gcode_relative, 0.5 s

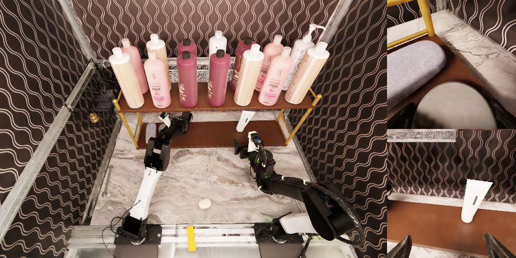R 383 -195 189, 98 18 -9, 18 -98 0, 92. L 583 240 41, 46 71 -53, 83 -55 -1, 91. Camera -122 51 907, 63 1 -78, -1 -100 -2

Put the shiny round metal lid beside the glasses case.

T1 G91 G1 X6.0 Y-1.4 Z-4.4 A-0.3 B0.4 C-0.4 S92.2
T2 G91 G1 X-18.5 Y-12.5 Z26.3 A0.3 B-1.0 C-1.1 S92.2
